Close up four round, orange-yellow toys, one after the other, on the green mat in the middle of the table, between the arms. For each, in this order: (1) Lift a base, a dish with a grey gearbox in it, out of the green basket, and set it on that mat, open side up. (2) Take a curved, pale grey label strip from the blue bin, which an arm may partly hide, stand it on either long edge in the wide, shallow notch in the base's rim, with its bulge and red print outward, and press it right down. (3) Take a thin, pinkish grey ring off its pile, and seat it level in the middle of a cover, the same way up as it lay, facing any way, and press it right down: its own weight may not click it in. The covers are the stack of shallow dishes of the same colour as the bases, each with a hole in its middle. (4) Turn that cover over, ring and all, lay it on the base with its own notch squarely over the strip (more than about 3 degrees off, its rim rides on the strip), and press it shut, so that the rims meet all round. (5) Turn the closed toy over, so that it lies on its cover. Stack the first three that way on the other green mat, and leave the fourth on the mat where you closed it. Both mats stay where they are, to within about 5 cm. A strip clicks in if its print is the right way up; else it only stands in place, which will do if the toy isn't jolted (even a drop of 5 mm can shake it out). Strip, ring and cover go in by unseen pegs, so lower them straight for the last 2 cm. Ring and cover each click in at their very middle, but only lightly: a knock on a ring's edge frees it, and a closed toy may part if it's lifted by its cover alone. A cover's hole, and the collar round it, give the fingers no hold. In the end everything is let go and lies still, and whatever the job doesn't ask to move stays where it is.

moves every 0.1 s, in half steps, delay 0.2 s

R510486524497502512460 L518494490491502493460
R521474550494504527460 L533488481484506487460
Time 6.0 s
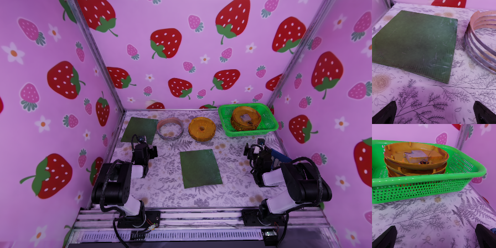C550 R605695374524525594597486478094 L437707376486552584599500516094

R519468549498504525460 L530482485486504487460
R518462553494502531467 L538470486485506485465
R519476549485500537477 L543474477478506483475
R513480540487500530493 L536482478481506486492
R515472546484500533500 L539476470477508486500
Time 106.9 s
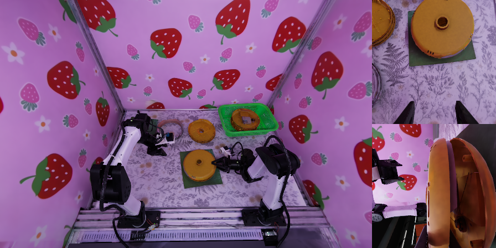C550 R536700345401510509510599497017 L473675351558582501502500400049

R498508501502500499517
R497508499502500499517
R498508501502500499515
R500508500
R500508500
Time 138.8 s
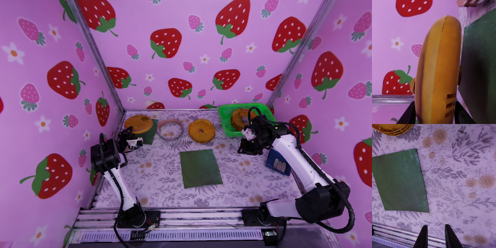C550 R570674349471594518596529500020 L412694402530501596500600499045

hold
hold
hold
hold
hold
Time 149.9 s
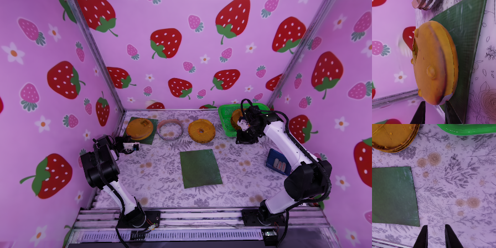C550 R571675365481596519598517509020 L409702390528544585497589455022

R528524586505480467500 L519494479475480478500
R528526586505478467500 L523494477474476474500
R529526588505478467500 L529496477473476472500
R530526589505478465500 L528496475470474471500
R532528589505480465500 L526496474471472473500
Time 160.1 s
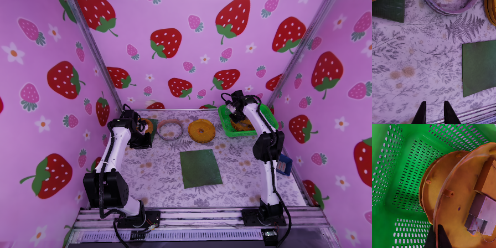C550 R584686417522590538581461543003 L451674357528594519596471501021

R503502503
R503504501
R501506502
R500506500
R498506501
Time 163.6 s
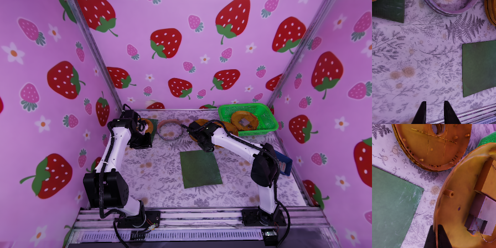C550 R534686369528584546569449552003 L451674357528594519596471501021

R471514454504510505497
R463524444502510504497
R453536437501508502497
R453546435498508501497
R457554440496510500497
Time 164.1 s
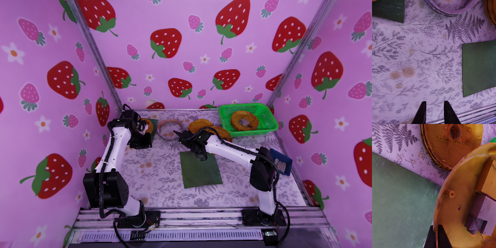C550 R523687360522585549574453548003 L451674357528594519596471501021

R458556444496512500497
R456554443494512501497
R451550443493512503497
R453554442493512503497
R462554442492512501497
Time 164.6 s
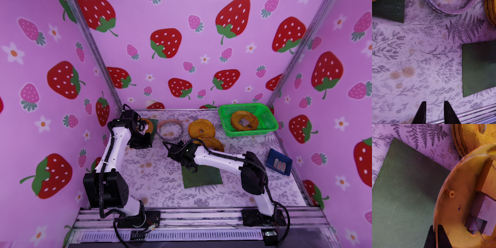C550 R511695349520585548577456546003 L451674357528594519596471501021

R477550451491510499497
R488550462492508497497
R497546473494506496497
R505540481495504493497
R507542482494502492497
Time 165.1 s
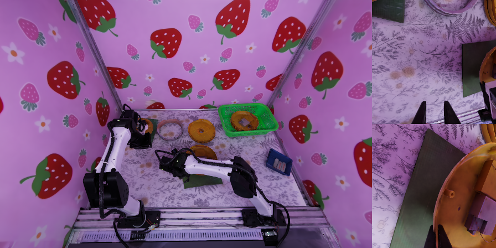C550 R502703340518587546581461543003 L451674357528594519596471501021

R514544481493502490497
R518548481493500488497
R523548482492500486497
R520542481492500486497
R519538479492500486497
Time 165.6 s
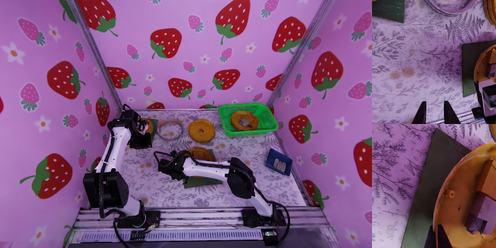C550 R499707340516587547583463541003 L451674357528594519596471501021

R518534477492498486497
R518532475492498486497
R520532476492498486497
R523534477492500486497
R524532481494500485497
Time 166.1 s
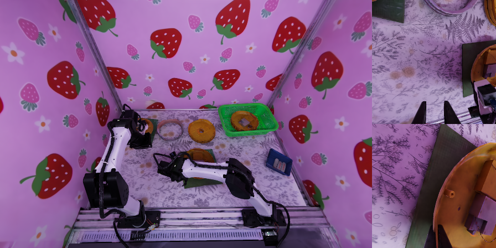C550 R498709338515587546584463541003 L451674357528594519596471501021

R525530483494500485497
R526530484493500483519
R525530483493500483519
R525530483493498483515
R524524485494498485500
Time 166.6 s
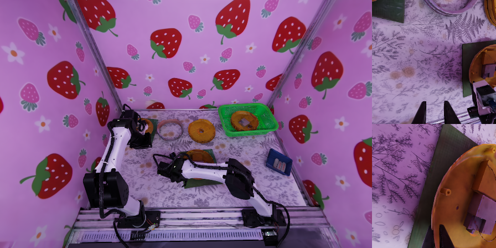C550 R498709338515587546584464541014 L451674357528594519596471501021

R522516491495500489500
R515506494495500493500
R507502497
R504502498
hold
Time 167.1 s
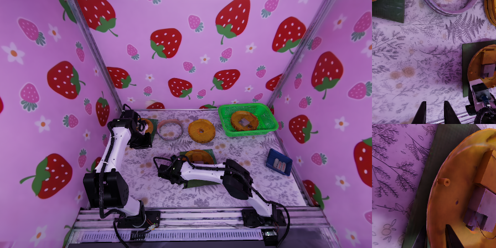C550 R501713336521587544581459542021 L451674357528594519596471501021

hold
hold
hold
hold
hold
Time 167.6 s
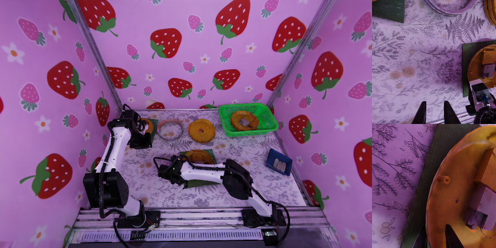C550 R501713335521588544581459542021 L451674357528594519596471501021

hold
R495486493
R492470486
R498450479499500503518
R500432474496502506518
R527410467487504510510
R549382468481506517500
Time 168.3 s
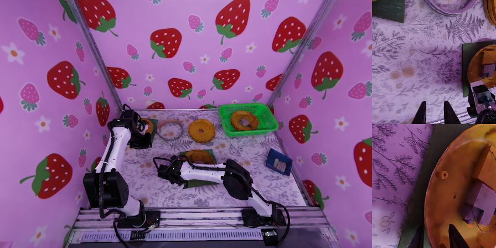C550 R502711334523588542580458543034 L451674357528594519596471501021

R567376473481508521500
R578392479479510518500
R582422484477510512500
R584450488475510507500
R587460489474512505500
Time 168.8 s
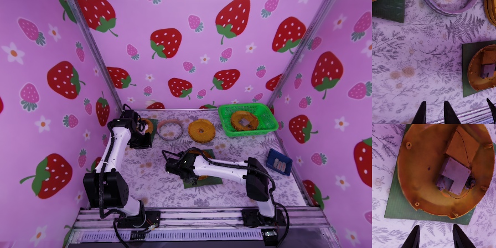C550 R512695329518593531584469544039 L451674357528594519596471501021

R588460492476512506500
R558464493483508507500
R559468496485508506500
R565474500485512506500
R583478501483516505500
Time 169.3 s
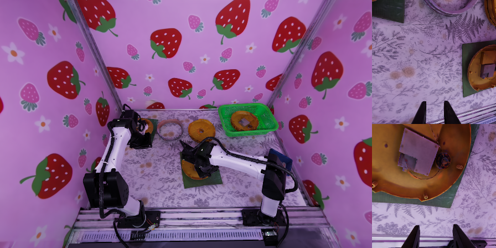C550 R529691330521597515589475539039 L451674357528594519596471501021

R563476504489512505500
R560476503490512507500
R563482504489512505500
R581484506486518504500
R561482506493514503500
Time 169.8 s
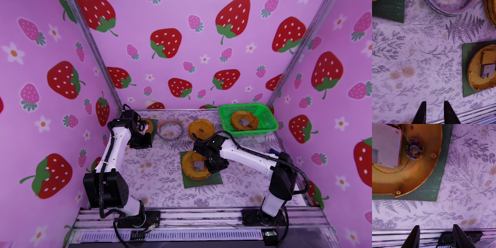C550 R542690332522598504592478531039 L451674357528594519596471501021

R561482504493512503500
R564484503493512503500
R579488507493518503500
R563484505495514504500
R559484505497514503500
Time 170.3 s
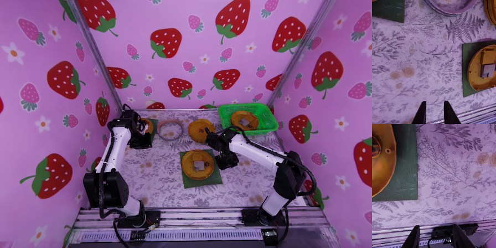C550 R556690335523597493596479520039 L451674357528594519596471501021

R563484505497514503500
R579488507496518502500
R563486505499514503500
R559486505501512502500
R564486507503512501500
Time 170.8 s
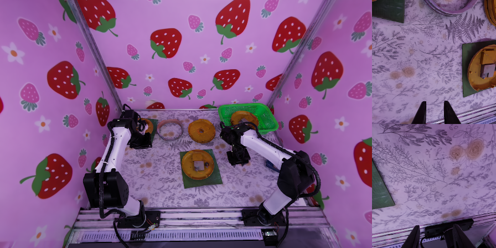C550 R571691338522596485598479506039 L451674357528594519596471501021

R581486511503518501500
R565486509504514500500
R563486510507512501500
R566488511509512501500
R581488517509516501500
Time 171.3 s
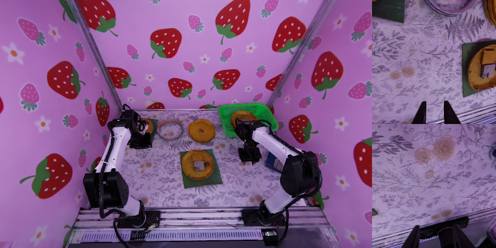C550 R584691340519596479598479493039 L451674357528594519596471501021

R562488517511512500500
R561490520513510501500
R564492522515512500500
R581494526516516502500
R563492521515512500500
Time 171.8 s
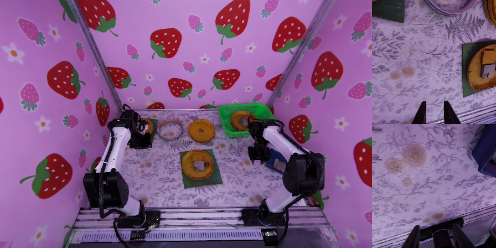C550 R597692342515596478596481481039 L451674357528594519596471501021

R561496521516510502500
R565498524517512504500
R580500529519516505500
R561500526517512504500
R557500530519510505500
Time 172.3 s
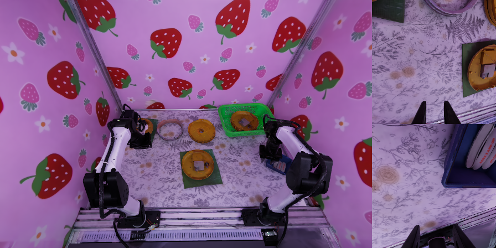C550 R612693343510598481593484467039 L451674357528594519596471501021

R562500532523510508500
R573500534525514507500
R564498533522512506500
R552496534523506503500
R542492532523504503500
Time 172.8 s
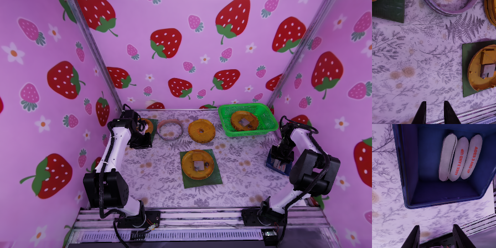C550 R626695344504599485588489454039 L451674357528594519596471501021

R543492529522504501500
R542490526520506500500
R538490527519504498500
R530488529517502499500
R529488527517502499500
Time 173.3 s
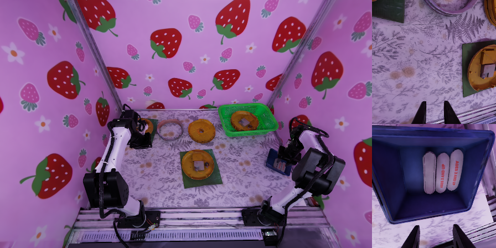C550 R634697345500600490585495448039 L451674357528594519596471501021

R526488526517502499500
R526488524516502497500
R526488524516502497500
R521486524514500498500
R517486523514500496500
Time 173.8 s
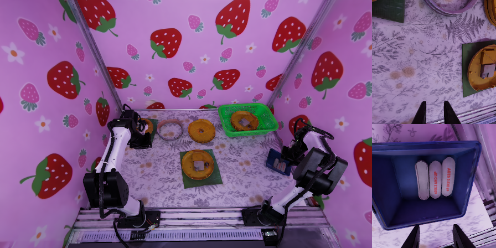C550 R637698345499600494584498445039 L451674357528594519596471501021

R513484525512498497500
R510484524512498497500
R510484524512498497500
R509484522511498495500
R508486518509500496500
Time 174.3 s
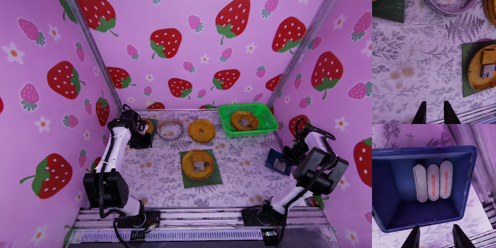C550 R639698345498600495584499445039 L451674357528594519596471501021

R506490513507500497500
R503494507
R502494504
R501494502
R500496500
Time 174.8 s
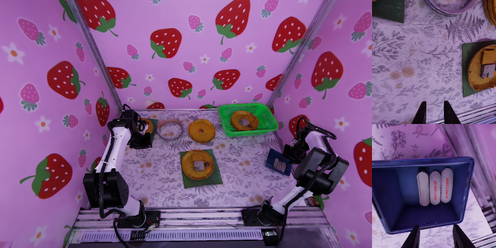C550 R640697348499600499584500445039 L451674357528594519596471501021

R500496500
R500496500
R500496500
R499496498
R499496498
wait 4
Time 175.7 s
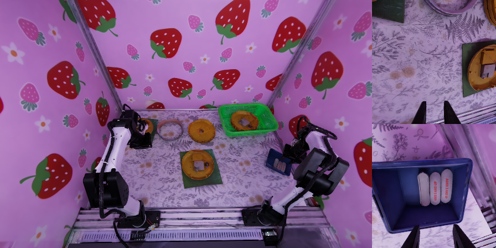C550 R640696348500600500584500445039 L451674357528594519596471501021

R500516504491500489515
R498530512483500477515
R500542515478502470508
R503556512475504467500
R512568497476508475500
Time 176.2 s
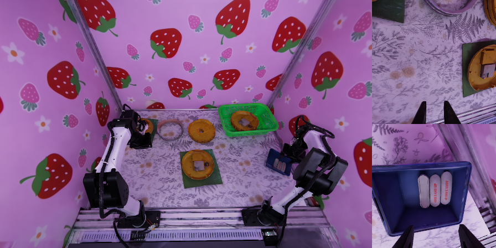C550 R639696350506600499584495447053 L451674357528594519596471501021

R519572488481508482500
R518554486486506488500
R517550488490504491500
R515548489492504492500
R512550486491504495500
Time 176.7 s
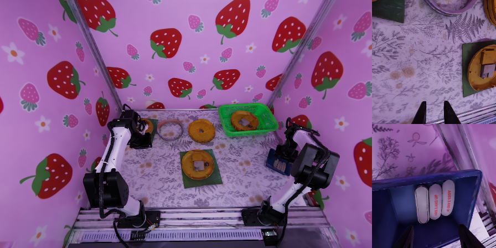C550 R639704351516598491583482447053 L451674357528594519596471501021

R507544486490502498500
R509538490490502498500
R508538488490502498500
R508542483490502498500
R507544480491502499500
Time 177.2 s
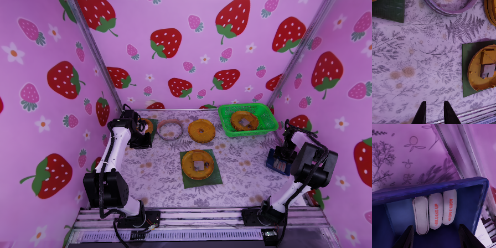C550 R641708352519598492582480447053 L451674357528594519596471501021

R507544482491502499500
R506538484491502499500
R504532485491500499500
R502528484489500500500
R502526484489500500500
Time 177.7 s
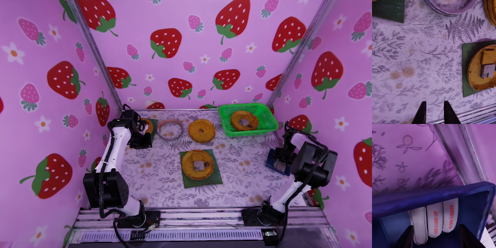C550 R642711351519598492582480446053 L451674357528594519596471501021

R502526484489500500500
R502526484489500500500
R500522485489500500500
R500512489493500499500
R500504496
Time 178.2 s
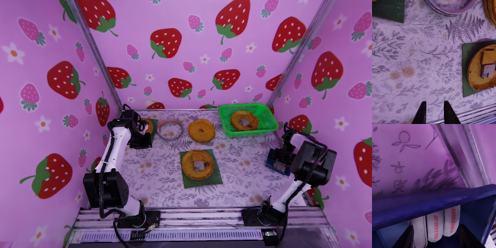C550 R642714351519598490582479446053 L451674357528594519596471501021

R502504495
R502504495
R500504496
R500504496
R498504496
R500504496
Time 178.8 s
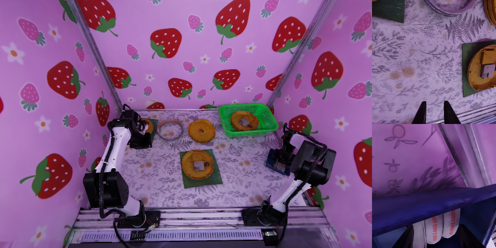C550 R642714350519598489582478447053 L451674357528594519596471501021

R500504496
R500504496
R498504496
R498502496498500501525
R497502497498500501525
R492504501500500504514
R493508499
R491506499
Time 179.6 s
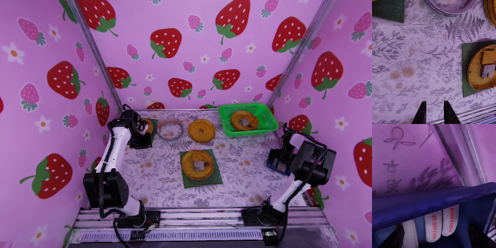C550 R642713350521597488581476447077 L451674357528594519596471501021

R491506499
R491506499
R491506499
R491504499
R491504499
R491504499
R491504499
R491504499
R491504499
R491486499501502506500
R491466499501502506500
R491444499507502517460
R490422502513502525460
R490398511525500533474
R487382516534500540495
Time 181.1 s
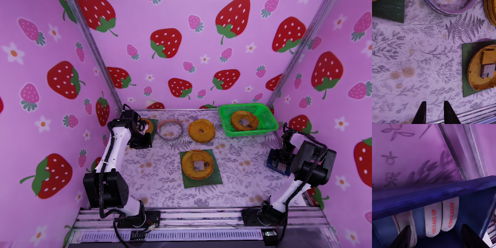C550 R642712349518597486582477447049 L451674357528594519596471501021

R481402517531496532500
R475428517523496523500
R471454514515494515500
R475462517514494512500
R481462521514496507500
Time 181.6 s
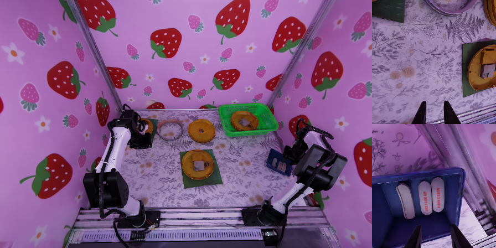C550 R644701348505600494582492443035 L451674357528594519596471501021

R483462522516496506500
R489464520515498504500
R493472514512498502500
R496484506506500499500
R499496503
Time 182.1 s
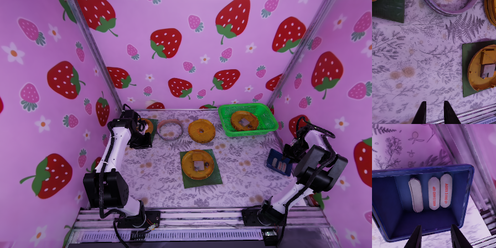C550 R641698350500600498583499445035 L451674357528594519596471501021

hold
hold
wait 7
R481526502500500500495
R461548506500498500495
R464546502
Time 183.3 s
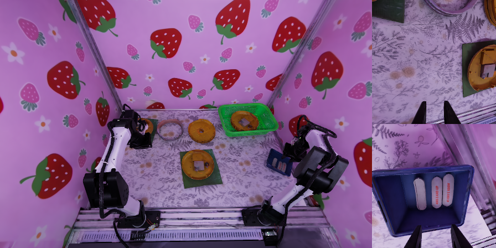C550 R641696350500600500584500445034 L451674357528594519596471501021

R471548504
R487544510506504498500
R490540507506504498500
R492540506
R498540505
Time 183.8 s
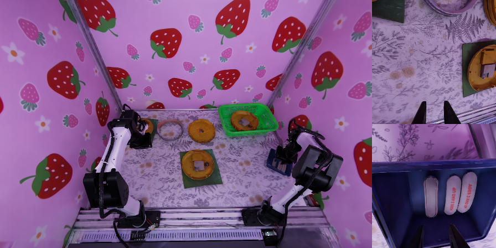C550 R634705350499600498585500447030 L451674357528594519596471501021

R499538503
R499536503
R498536501
R497534497
R496536495
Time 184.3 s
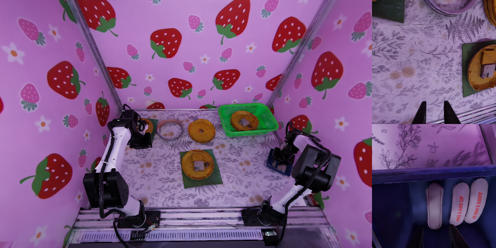C550 R634710352501600501584500446030 L451674357528594519596471501021

R496536495
R495534493
R494532492
R494528492
R492526492
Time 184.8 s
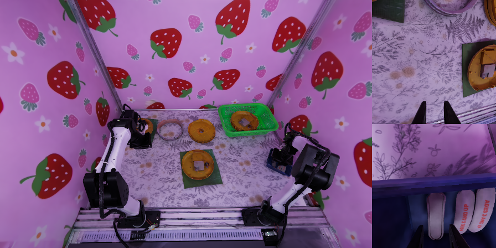C550 R634713352501600502584500446030 L451674357528594519596471501021

R492526492
R494524492
R494524492495500504500
R493522490495500504500
R495520489494500502500
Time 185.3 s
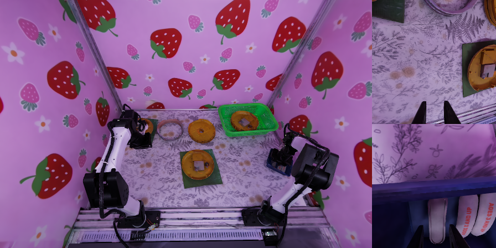C550 R633714352501600502584500446030 L451674357528594519596471501021

R495520489
R495520489
R494518492
R498510494
hold
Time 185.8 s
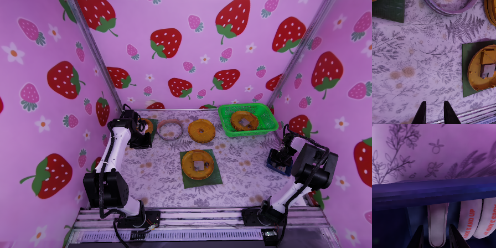C550 R633715352501600501584500446030 L451674357528594519596471501021

hold
hold
R500500500500500500482
R500500500500500500482
R500500500500500500490
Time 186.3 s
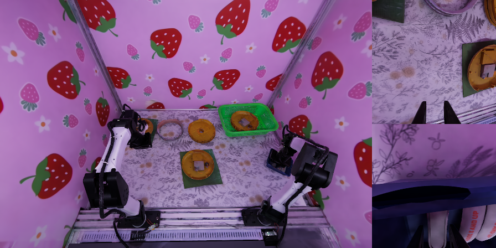C550 R633717351500600500584500446026 L451674357528594519596471501021

R500500500500500500494
R500500500500500500494
R500500500500500500494
R500500500500500500504
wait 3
R500470500 L505504496505512502500
R500440500 L510510493508526503500
R500432500 L512510493508528503500
R488412503507502501500 L516508491512536502500
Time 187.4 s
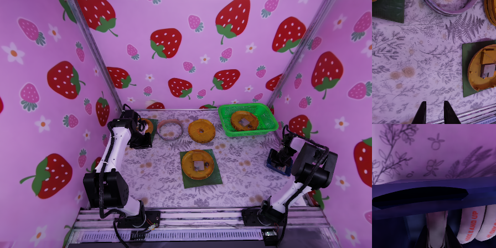C550 R633716351500600499584500446019 L451674356528594519596471500021

R471402499513504505500 L518506490516540502500
R468412496511504506500 L517506488515538500500
R451420497517504510500 L517502488516538502500
R436430497522506515500 L517500493518538501500
R420434495523506518500 L517502493518538501500
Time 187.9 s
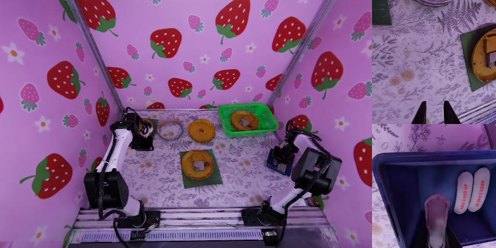C550 R630704351499600503584503445019 L453678355530594517594473480021

R408444494523504523500 L518502490519538498500
R403456496524502526500 L518502490519538498500
R401464497523502529500 L518500492521540498500
R431472501518504523500 L515498496517530499500
R432474510520500522500 L515498496517530499500
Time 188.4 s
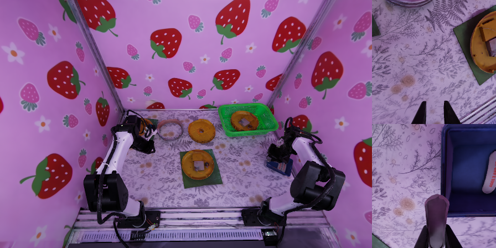C550 R615695350489598517582519446019 L455679353533593517588476460021

R426478515521498524500 L517500493519532498500
R409480515524494526500 L518500490519536498500
R431476517522496521500 L515498494516528497500
R433476520520496522500 L517496495516528497500
R427478523521494524490 L517500493519530498500
